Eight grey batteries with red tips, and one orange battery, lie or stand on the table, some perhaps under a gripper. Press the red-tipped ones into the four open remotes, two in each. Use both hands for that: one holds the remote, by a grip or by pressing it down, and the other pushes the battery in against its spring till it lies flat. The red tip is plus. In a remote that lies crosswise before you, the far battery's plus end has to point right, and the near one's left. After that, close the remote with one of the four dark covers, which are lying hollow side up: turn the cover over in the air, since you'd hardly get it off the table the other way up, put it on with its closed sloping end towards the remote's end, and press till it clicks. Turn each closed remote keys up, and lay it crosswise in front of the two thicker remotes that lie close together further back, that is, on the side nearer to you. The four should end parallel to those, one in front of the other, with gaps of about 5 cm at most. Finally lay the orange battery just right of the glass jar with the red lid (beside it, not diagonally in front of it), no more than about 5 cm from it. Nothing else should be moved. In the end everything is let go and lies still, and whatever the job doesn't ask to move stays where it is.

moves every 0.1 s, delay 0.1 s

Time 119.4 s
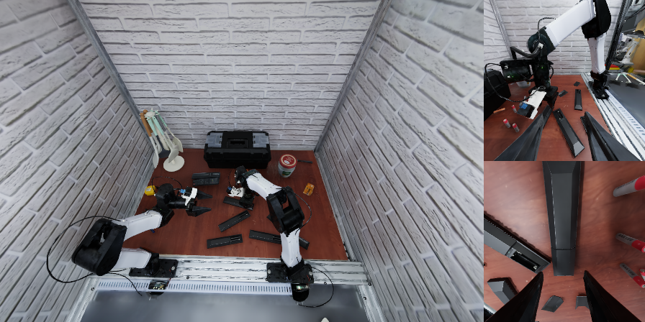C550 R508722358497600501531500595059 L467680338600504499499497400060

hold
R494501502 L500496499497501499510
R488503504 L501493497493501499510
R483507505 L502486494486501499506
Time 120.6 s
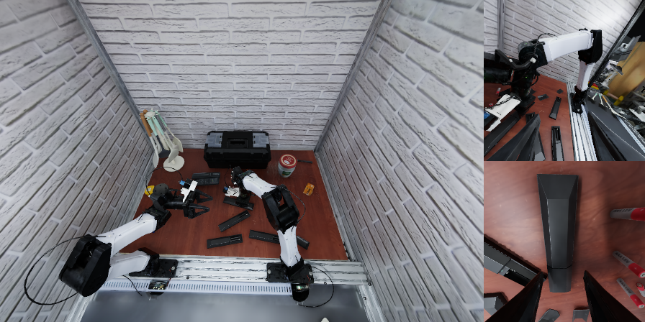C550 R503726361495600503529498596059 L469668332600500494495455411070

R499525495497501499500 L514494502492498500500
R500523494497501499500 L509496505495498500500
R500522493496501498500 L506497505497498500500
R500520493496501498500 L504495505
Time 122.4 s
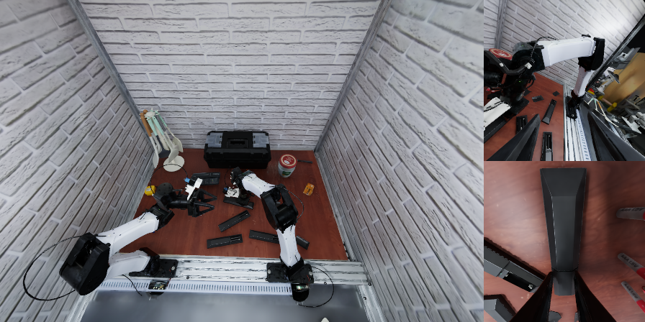C550 R503727360496600501530500595030 L473665333600500495496447415070

R491455484499504522500
R489459481499505527500
R490467479497505529500
R487470481497505530500
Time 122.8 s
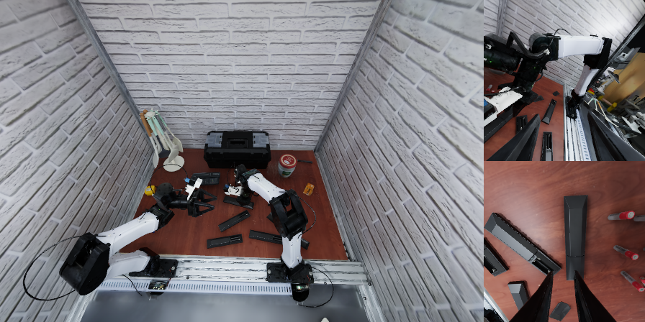C550 R502716355479598500532507595030 L473665333600500495496447415070

R483470483498504531500
R482468484499504532500
R482465485500504533500
R482464485500504533500
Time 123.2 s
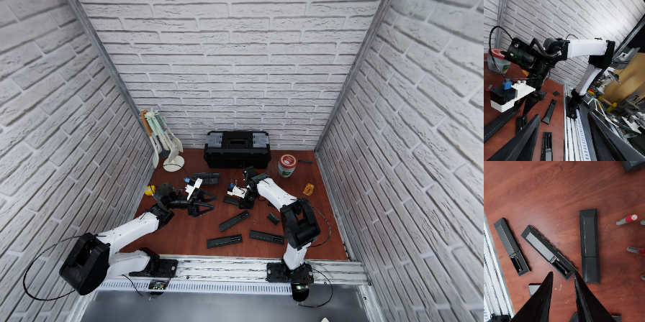C550 R500710348455589497533520592030 L473665333600500495496447415070

R482463486500504533500
R481462486500504533500
R482461486500504534500
R483460487501504534500
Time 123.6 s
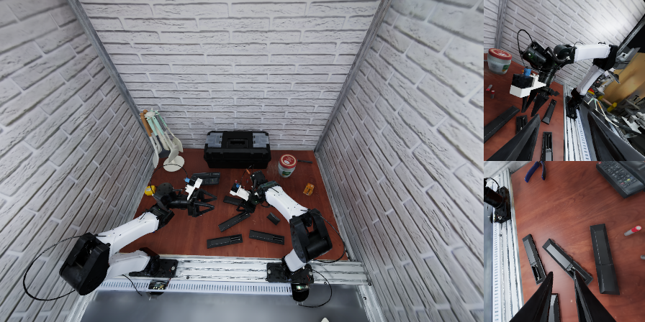C550 R497703342432574498531531590030 L473665333600500495496447415070

R484459487501504534500
R484458488501504534500
R485456488502504534500
R486455489502504534500
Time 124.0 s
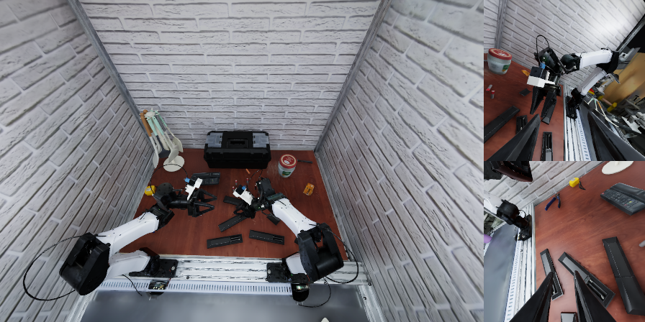C550 R494697335415552501527542587030 L473665333600500495496447415070

R487453490503503534500
R486451490504503534500
R487449489505503534500
R486446487506502534500
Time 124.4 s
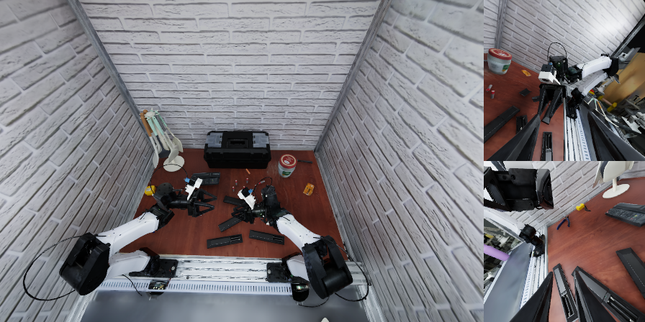C550 R491691331404527507520553583030 L473665333600500495496447415070

R487443487507503533500
R490449490508502527500
R489457493507503522500
R489462498508504517500
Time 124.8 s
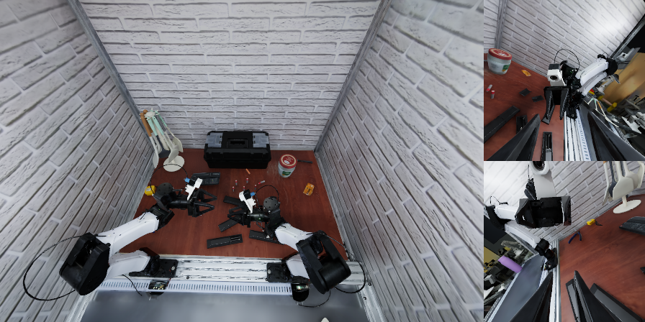C550 R487684327400505507508557581030 L473665333600500495496447415070

R490469501507504513500
R492476503506505510500
R493481504505505508500
R493483504505504507500
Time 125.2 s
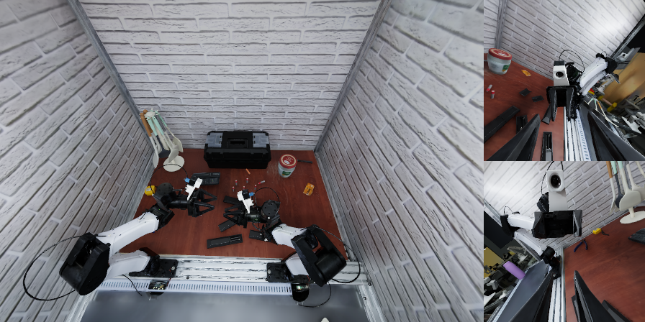C550 R483678325400495507503556583030 L473665333600500495496447415070

R493485505505504506500
R493485506505504505500
R494484507505504505500
R496483507505503505500
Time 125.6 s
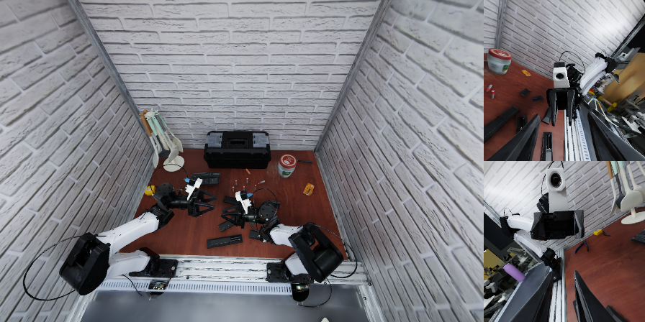C550 R481678325401494508503557582030 L473665333600500495496447415070

R499486506505503504500
R500486505505503504500
R500486504505503504500
R500486504505503504500
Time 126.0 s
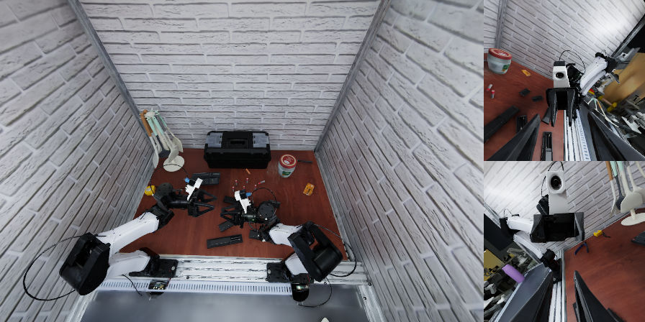C550 R480678326401493509503556582030 L473666333600500495496447415070

R500487504505502504500
R500489502504501503500
R500493501503501502500
R500498500
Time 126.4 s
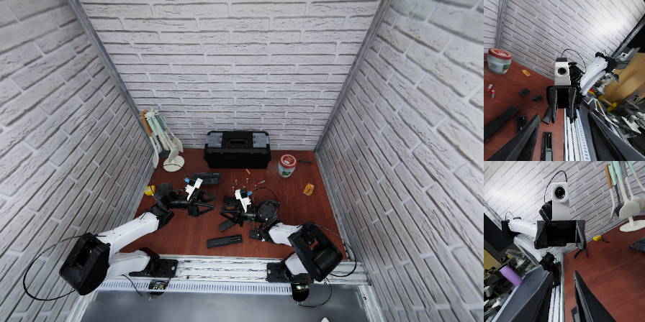C550 R480675327401490510503553585030 L473666333600500495496447415070

hold
hold
hold
hold
R502505502500499496529
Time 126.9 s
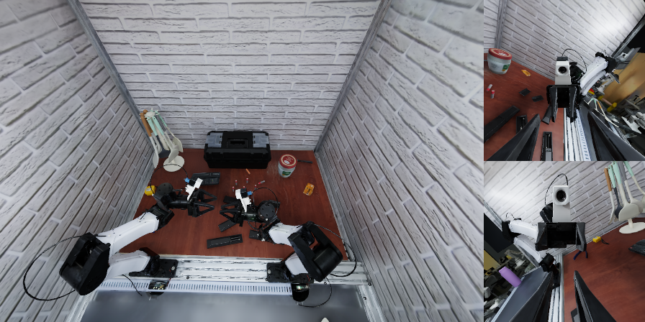C550 R480674327401489511504553585030 L473666333600500495496447415070

R504508504500498493529
R507515510501497485516
R510522514502495479500
R512530516502494473500
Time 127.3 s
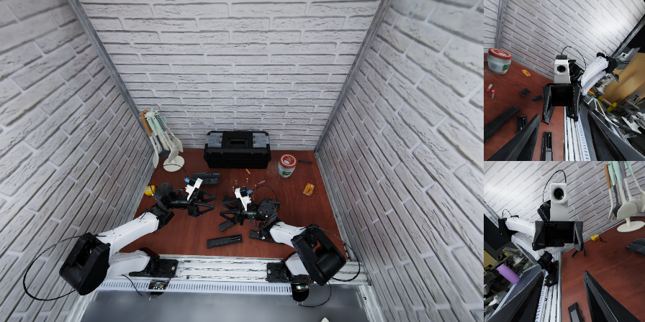C550 R481674329401495511507550586058 L473666333600500495496447415070

R513540514500492470500
R514548510497491468500
R516551506496490468500
R517553504495490468500
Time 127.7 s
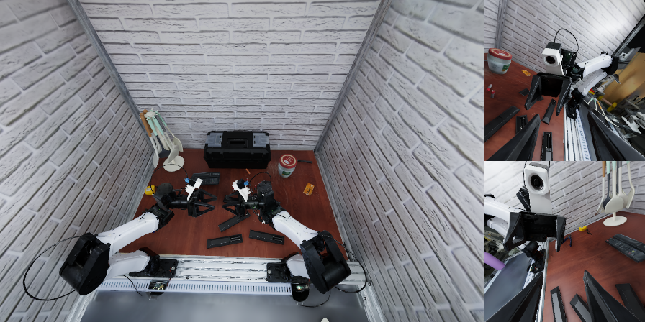C550 R483678338402519510517540590058 L473666333600500495496447415070

R519553503494490468500
R521551502495491468500
R523547503496492468500
R524544503496493468500
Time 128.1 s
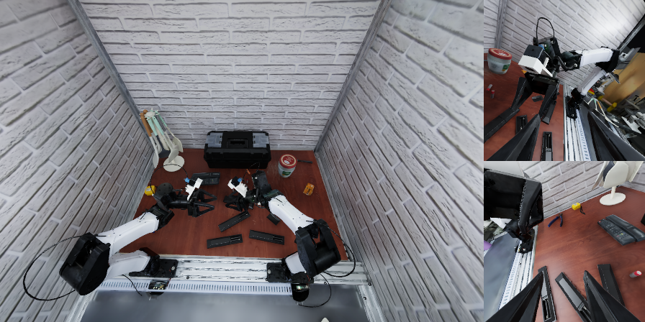C550 R486688344411546504522533592058 L473666333600500495496447415070

R525542504497493469500
R525540505497493469500
R525539505497493469500
R524538506497493469500
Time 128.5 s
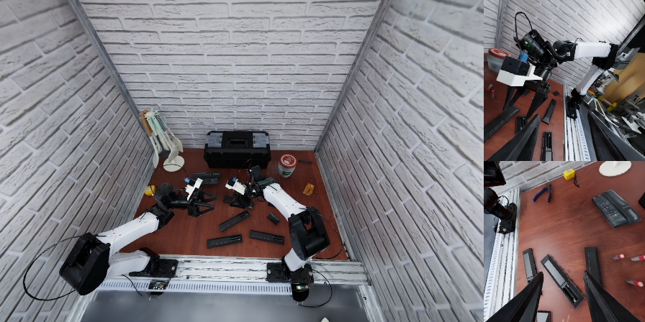C550 R491697349428570502525523594058 L473666333600500495496447415070

R524537506497494469500
R523536504496493469500
R524535504496494469500
R525535505496494469500
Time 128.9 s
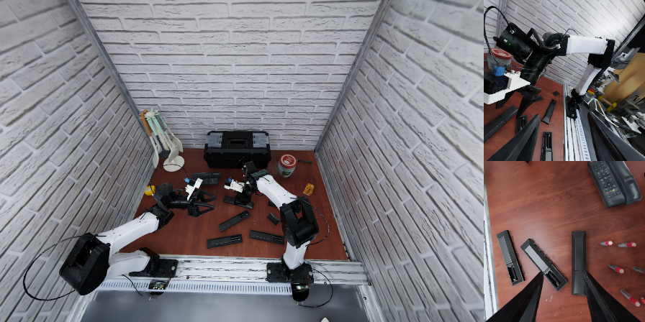C550 R495706356451587503526512596058 L473666333600500495496447415070

R525534505497494469500
R524533504496494471500
R523530502496495474500
R521526500495496477500
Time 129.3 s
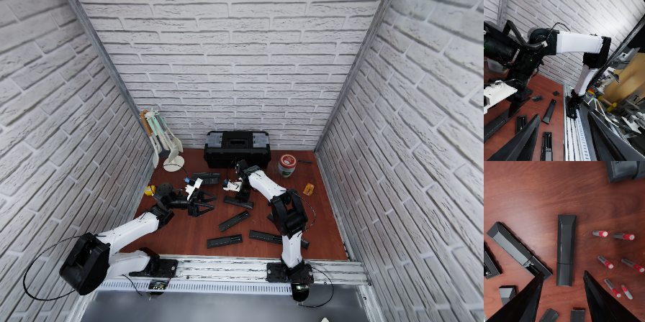C550 R499714362475597505524501597058 L473666333600500495496447415070

R518522496495497483500
R514520493494497487500
R512518490493498491500
R510518490493498492500
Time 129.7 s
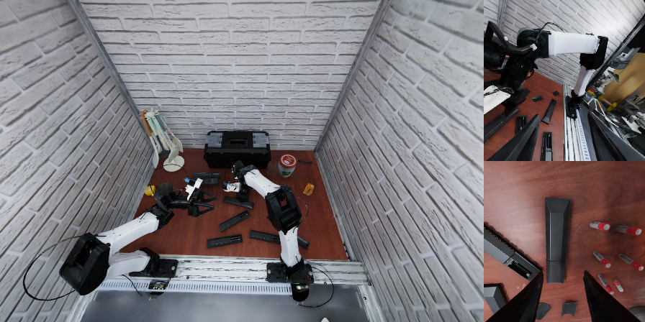C550 R502719365490599507522496598058 L473666333600500495496447415070

R508517489493498493500
R506517489493498495500
R505517489493499496500
R505516489493499497500
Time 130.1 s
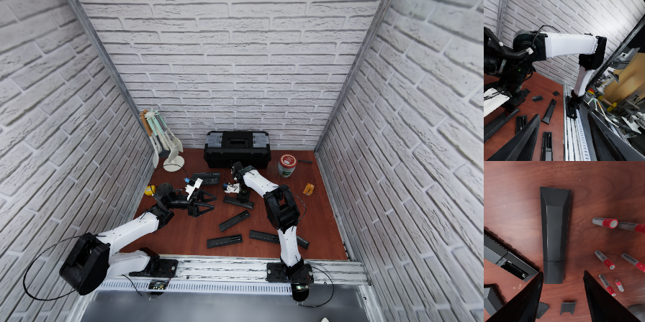C550 R503721365494600507521495598058 L473666333600500495496447415070

R505514488493499498500
R505513487493499498500
R505513486492499498500
R505513485492499497500
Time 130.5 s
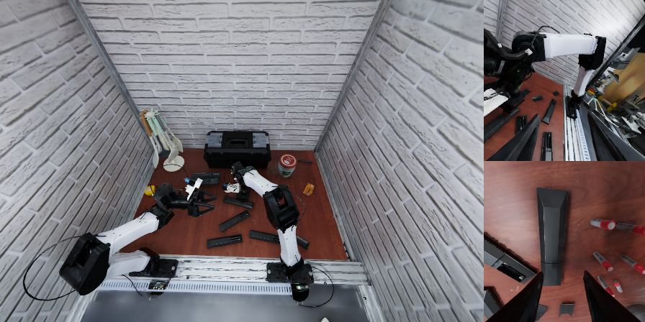C550 R503721366494600508521494598058 L473666333600500495496447415070

R506513485492499497500
R506512485492499497500
R505509487493499498500
R502504491495499499500
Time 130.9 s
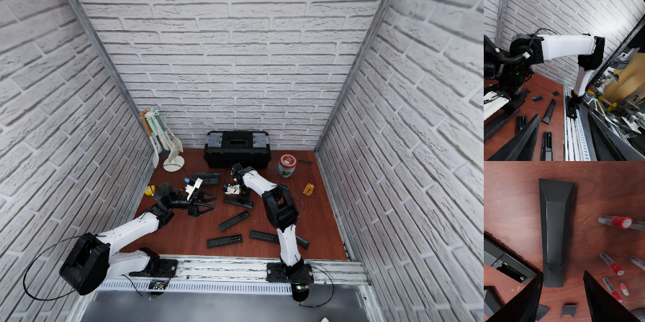C550 R504724364496600504520497598058 L473666333600500495496447415070

R500501495
R499500498
hold
hold
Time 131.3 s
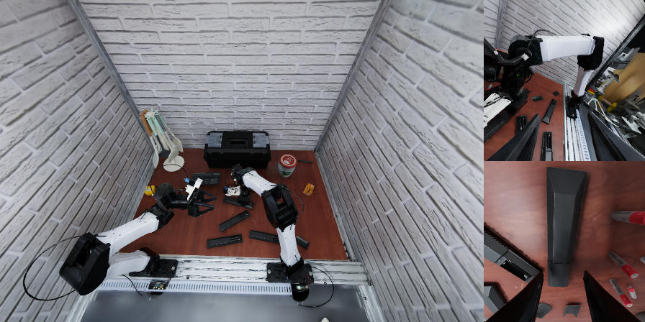C550 R505725362497600500519500598058 L473666333600500495496447415070

R499499501
R499499502
R499499502
R499499502
R499499502
R499499502
R499499502
R496504499501506501500
R493509497501511501500
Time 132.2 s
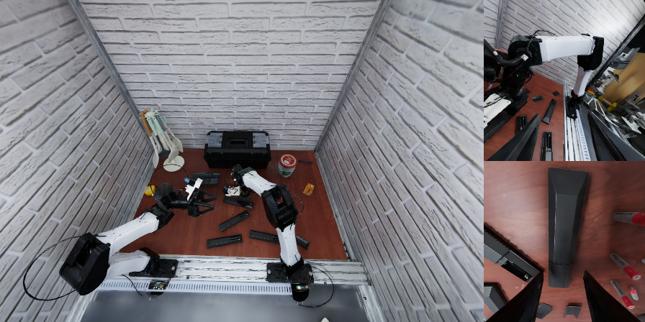C550 R504725362497600500519501598058 L473666333600500495496447415070

R493509497501510501500
R495508496501507500500
R498505498501505500500
R500504499500504500500
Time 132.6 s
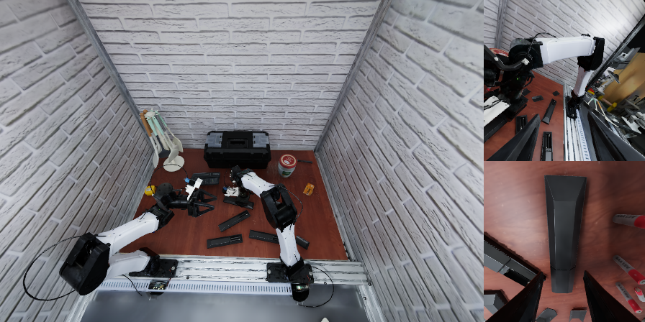C550 R502726361496600501525500597058 L473666333600500495496447415070

R500509499
R500513499
R501514499
R501514499
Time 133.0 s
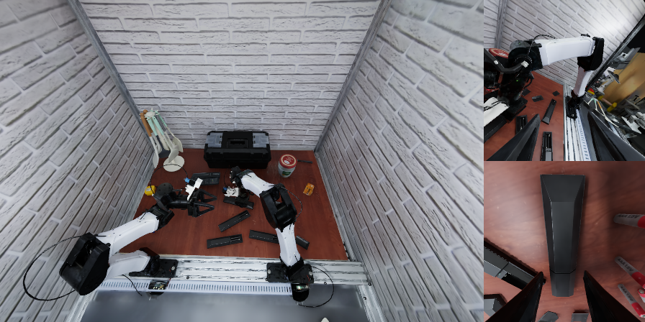C550 R502728361496600501527500596058 L473666333600500495496447415070

R500512500
R500510500
R500509500
R500506499
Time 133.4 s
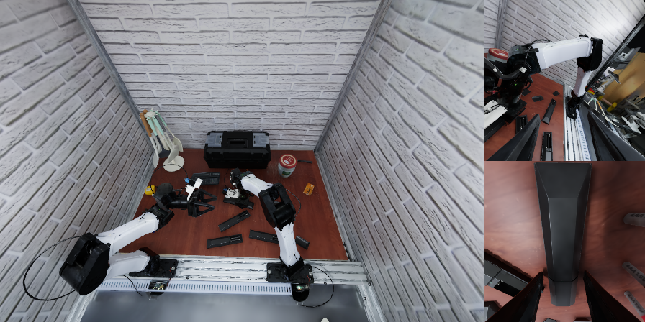C550 R502731361497600500527500596058 L473666333600500495496447415070

R500505500
R500503499500501500471
R501503499500501500471
R501503498500501500484
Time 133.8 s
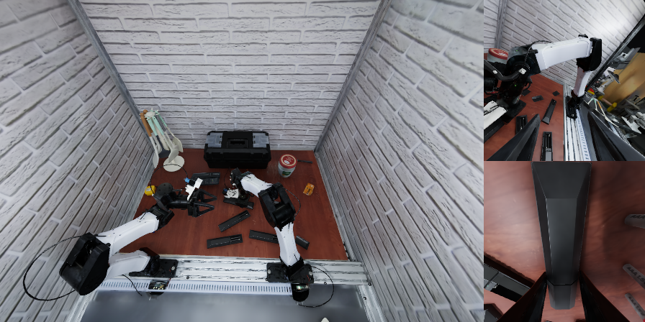C550 R502732361496600501528500596043 L473666333600500495496447415070

R501503498500501500490
R501503498500501500490
R501503498500501500490
R501500498
R501496498
R501496498
R501496498
R501496498
R501496498
R501496498
R501496498
R501497498
R501497499
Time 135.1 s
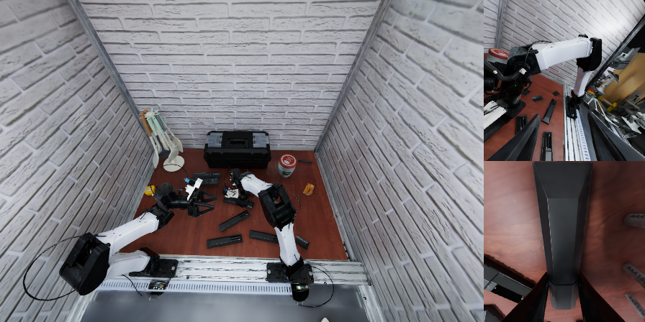C550 R502732361496600501528500596040 L473666333600500495496447415070

R501497499
R501497499
R501497499
R501497499
R501497499
R500497500
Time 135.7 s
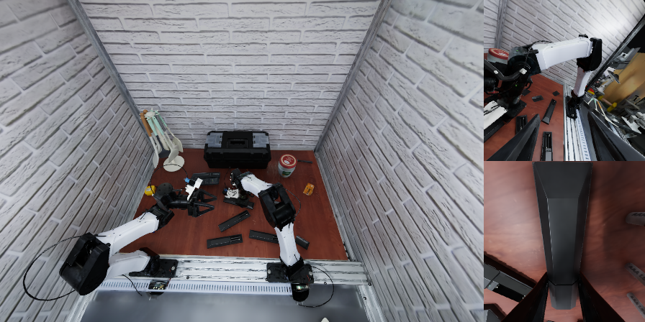C550 R502732361496600500529501596040 L473666333600500495496447415070

R500497501
R499498502
R499498503
R499498503
